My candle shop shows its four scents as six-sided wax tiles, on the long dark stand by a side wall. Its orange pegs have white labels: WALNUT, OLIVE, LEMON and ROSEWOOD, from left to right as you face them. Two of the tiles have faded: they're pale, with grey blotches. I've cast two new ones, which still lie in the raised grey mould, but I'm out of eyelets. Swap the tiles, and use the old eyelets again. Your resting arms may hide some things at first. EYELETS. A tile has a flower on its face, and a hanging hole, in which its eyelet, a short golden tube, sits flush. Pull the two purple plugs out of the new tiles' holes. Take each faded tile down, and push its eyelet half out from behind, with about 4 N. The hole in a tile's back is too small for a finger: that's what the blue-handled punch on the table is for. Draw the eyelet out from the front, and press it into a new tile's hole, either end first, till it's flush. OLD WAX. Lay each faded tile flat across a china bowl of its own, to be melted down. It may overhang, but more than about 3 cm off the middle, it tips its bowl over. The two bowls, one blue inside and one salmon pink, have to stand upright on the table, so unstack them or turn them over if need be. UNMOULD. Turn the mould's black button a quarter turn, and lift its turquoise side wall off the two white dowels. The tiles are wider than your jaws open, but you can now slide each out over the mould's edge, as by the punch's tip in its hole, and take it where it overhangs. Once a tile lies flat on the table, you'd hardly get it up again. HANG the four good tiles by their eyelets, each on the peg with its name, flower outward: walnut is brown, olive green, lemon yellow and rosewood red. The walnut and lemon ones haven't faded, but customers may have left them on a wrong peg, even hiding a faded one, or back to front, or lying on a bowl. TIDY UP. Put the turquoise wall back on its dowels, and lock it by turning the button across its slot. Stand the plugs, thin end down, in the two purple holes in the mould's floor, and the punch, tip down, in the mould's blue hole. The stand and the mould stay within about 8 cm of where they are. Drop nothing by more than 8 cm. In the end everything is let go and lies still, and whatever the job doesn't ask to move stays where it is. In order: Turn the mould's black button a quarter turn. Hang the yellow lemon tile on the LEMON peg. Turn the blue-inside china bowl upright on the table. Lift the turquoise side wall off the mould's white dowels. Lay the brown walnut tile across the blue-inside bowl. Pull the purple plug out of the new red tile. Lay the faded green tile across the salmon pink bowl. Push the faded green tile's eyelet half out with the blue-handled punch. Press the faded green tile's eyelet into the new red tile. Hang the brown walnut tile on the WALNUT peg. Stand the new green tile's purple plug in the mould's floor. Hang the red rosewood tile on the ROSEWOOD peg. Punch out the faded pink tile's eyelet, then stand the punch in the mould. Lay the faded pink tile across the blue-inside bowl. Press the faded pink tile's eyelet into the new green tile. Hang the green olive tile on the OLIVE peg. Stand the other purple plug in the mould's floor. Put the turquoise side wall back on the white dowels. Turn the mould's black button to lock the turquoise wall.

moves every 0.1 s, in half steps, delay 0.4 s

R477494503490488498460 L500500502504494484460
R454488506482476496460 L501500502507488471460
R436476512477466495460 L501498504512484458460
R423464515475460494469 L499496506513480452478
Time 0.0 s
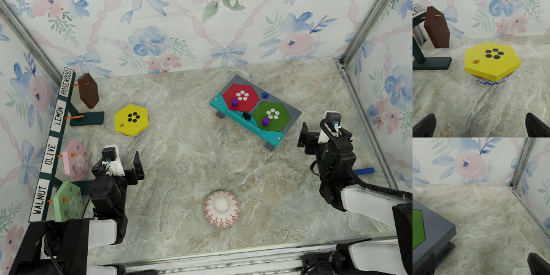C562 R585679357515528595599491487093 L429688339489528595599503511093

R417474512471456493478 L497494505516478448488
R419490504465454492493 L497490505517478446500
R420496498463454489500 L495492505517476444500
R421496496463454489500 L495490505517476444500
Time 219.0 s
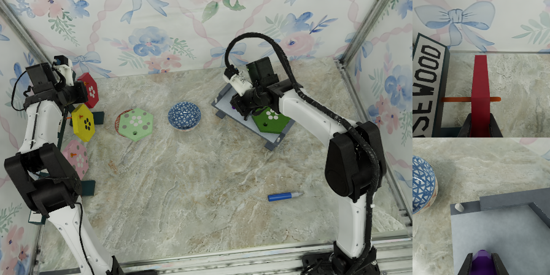C562 R519684383456578544572501569019 L389681398501567574599492506015

R501502494
R501502494
R501502494
R501502494
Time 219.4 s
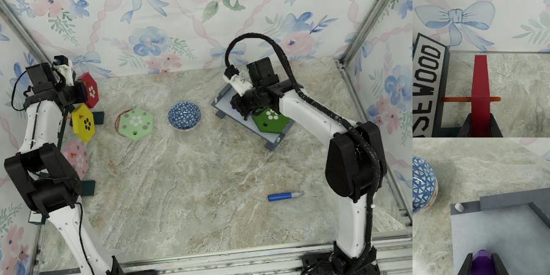C562 R519684383456578545572501569019 L389681398501567574599492506015

R501502496
R501502496
R501502496
hold
R500500498500500500517 L500500500500500500525
R500500498500500500517 L500500500500500500525
R500500498500500500515 L500500500500500500520
R495482513508500502500 L499506498
R491474522513500505500 L499508498
R491474522513500505500 L499508498
R491474522513500505500 L499508498
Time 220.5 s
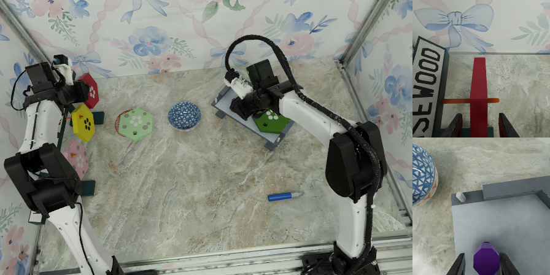C562 R520687380458581540572503569035 L389680398502567575599491506038

R494478519512500503500 L499508498
R495482513508500502500 L499508498
R498484510 L499506498
R506468501 L499506498
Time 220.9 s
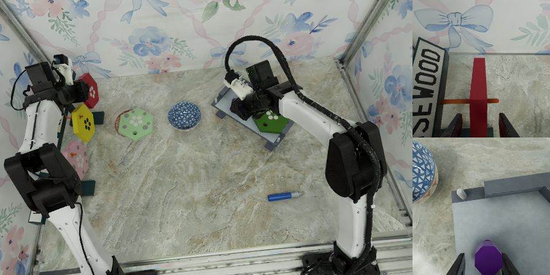C562 R520687380457581541572503569035 L389680398502567575599491506038

R512452493 L499506498
R521440480 L498490481
R525432473499498496500 L498472465
R530440451494490488518 L498460456
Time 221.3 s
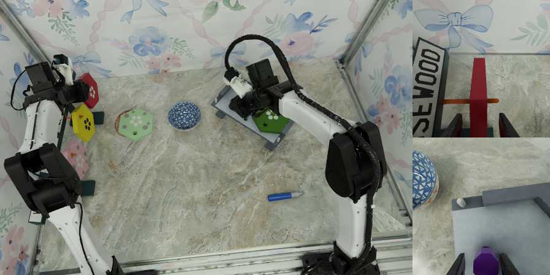C562 R519685382456579543572502569035 L389680398502567575599491506038

R532456432490482481518 L494436455
R537472412487478474509 L495428462505498503500
R539486402484472470500 L499434452
R537492396483470467500 L502446445
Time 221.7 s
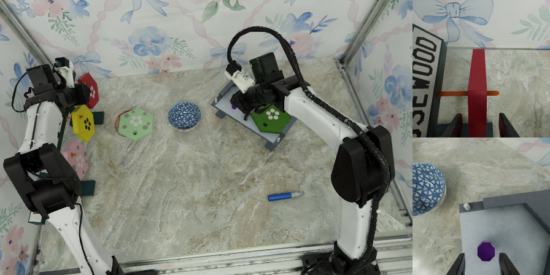C562 R520675381455577545572501570039 L390682395502569573599491506038

R535504403483472467500 L502460445
R536518408483474467500 L501462433497500497500
R538526414483474467500 L504466421495502497500
R541532413483474465500 L507468407493502496500
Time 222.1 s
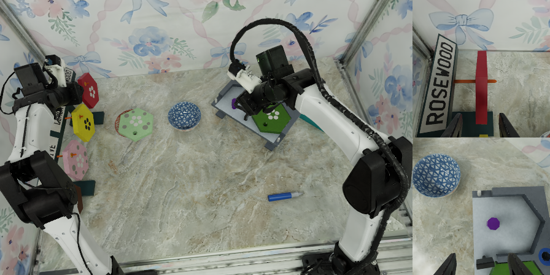C562 R523666371457581540564496577053 L388673390500567574599492507038

R538538427483480469500 L509470428
R538546427483480469500 L511476427
R540552425483478469500 L514486423497506497500
R542556417481476467500 L515496409493506496500
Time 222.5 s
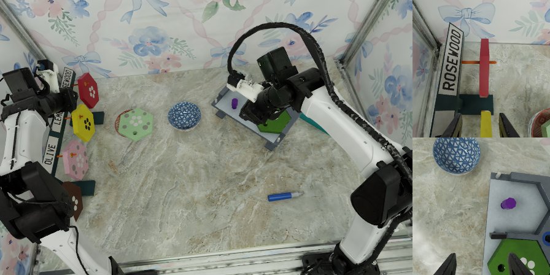C562 R526663360462586533553491584053 L388668379499569573599492509038

R537546430484480472500 L512488431497504497500
R536544432484480472500 L514488429496506499500
R539548431484480470500 L518494422497506497500
R543554422483478467500 L519502408493506496500
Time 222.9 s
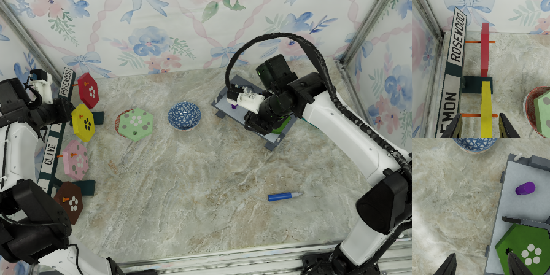C562 R529665351468591526543489590053 L388666367499571571599492509038

R539548431484482472500 L515500426495506497500
R541544431484480470500 L517496428495506497500
R543544432484480470500 L520500424495508497500
R545550420481476465500 L522508406491508496500
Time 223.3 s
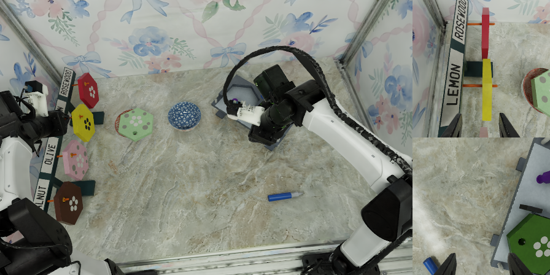C562 R531669344475595521533488594053 L389665356498572569599493509038

R543546432483480469500 L519504426493506494500
R543544432483480469500 L521502427495506495500
R547544429483480469500 L524508423493508494500
R550548419483478465500 L524516407489506493500
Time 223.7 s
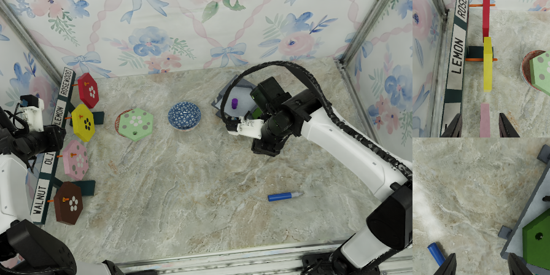C562 R533672336482597516523488597053 L389664344498574567599494509038

R545540430484482470500 L521510427491506494500
R548542425483478465500 L524524432490506491500
R554546416482474463500 L528542433486506489500
R554546416482476463500 L527546436486504489500
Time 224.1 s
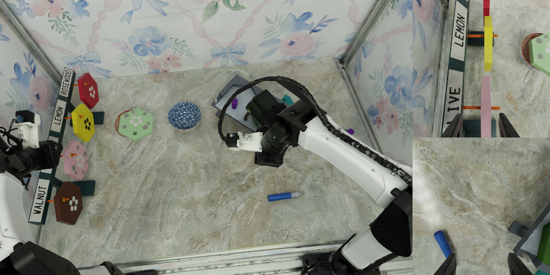C562 R535677328490599512512489599053 L389665332498576565599495509038

R555550420482478463500 L524542467490504489500
R554548435483482465500 L521534499497506493500
R555550439485482468500 L517532514499506494500
R551542446486486472500 L514530518501504494500
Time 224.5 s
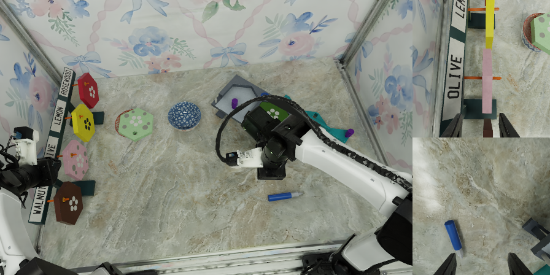C562 R538681319499600509500491600053 L390668321499579561599495509038

R544538461489490477500 L511522515499504494500
R539536474492494482500 L510518511499502494500
R536536480491496484500 L511514507499502494500
R536536480491496486500 L511512505499502494500
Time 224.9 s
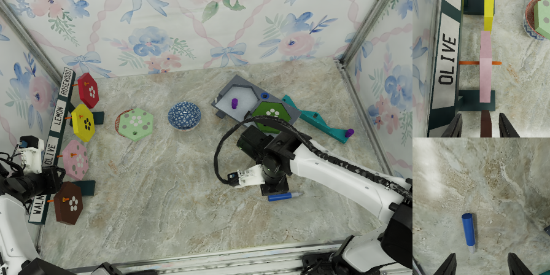C562 R541687311509599505490496599053 L391673318500581559599494509038

R534534479491496486500 L514512503497502493500
R536534480489496485500 L514512503497500493500
R536532480489498485500 L512512503497500493500
R536530480489498485500 L508510500497500493500
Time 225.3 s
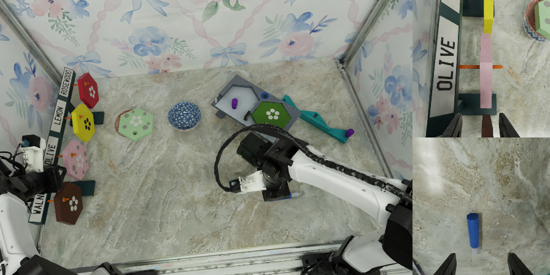C562 R543690309512599505487496599053 L391674319500580560600494508038

R536526478489498485500 L504506499
R536522478490498483500
R534520477488498483500
R536518478488498483500
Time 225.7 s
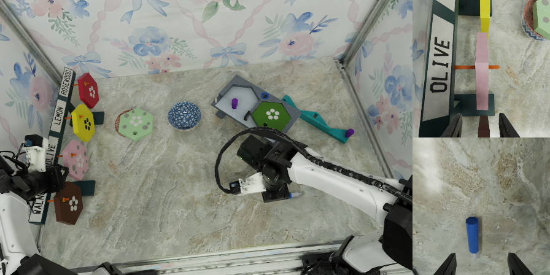C562 R543693309511599506486496599053 L392675320501581559599493507038

R536518478488498483500
R534518477487498485500
R527514482489500487500
R517510488492500490500
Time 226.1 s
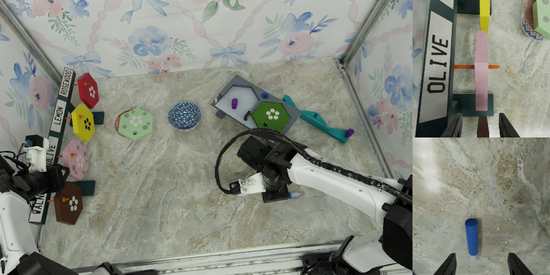C562 R543693309511599506486495599053 L393675320502581559599492508038

R510506494497500495500
R505502497
hold
hold
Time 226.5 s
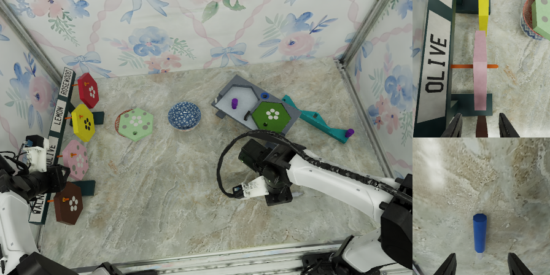C562 R546695307516599502485500599053 L393675320503581559599491507038

R498498501
R498498501
R499516504 L499510512
R501532506 L499518522498500501500
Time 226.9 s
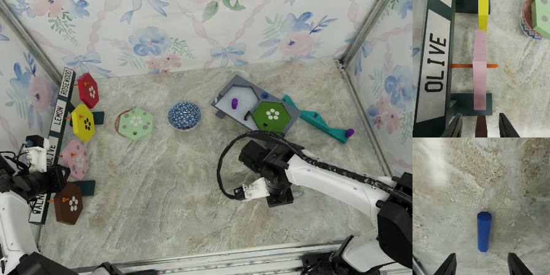C562 R547696306518598501485502599053 L393675320503581559599491507038

R501534506 L497520522
R496534509 L495524521
R493534513 L488520516497496503500
R493534511503502503500 L488520516497496503500
R495526511 L489518512
R493522511 L489516512499496504500
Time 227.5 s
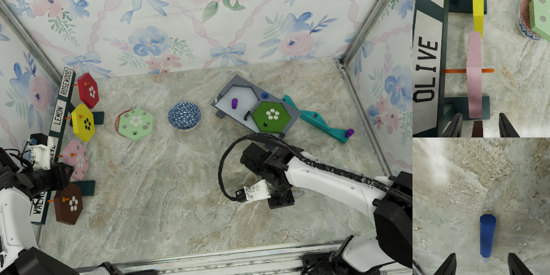C562 R549699306519598500485503599053 L394677322505581558599490506038

R495522511 L489516512499496506500
R496524509 L491518512499498506500
R498526508 L491520512
R496522507 L489518510
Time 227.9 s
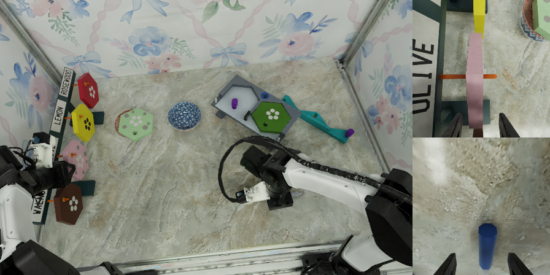C562 R549703306519598501485502599053 L394679324505582558599489507038

R494516507 L488514506499496504500
R494510507 L489510504
R494508507 L491508504
R497506505 L491508502
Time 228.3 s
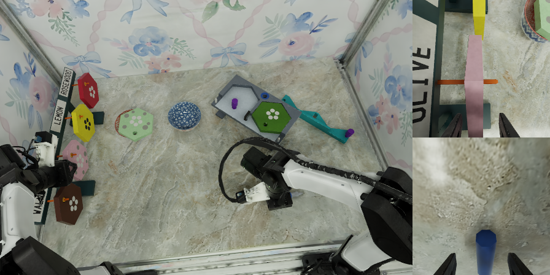C562 R549706306519598501486502599053 L394681325505582558599489506038

R497506503 L491508502
R497506503 L494508501
R498504501 L496506501
hold
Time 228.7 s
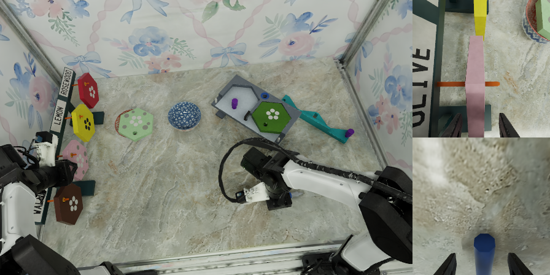C562 R549707307518598501486501599053 L394682326505581558599489507038

hold
hold
hold
hold
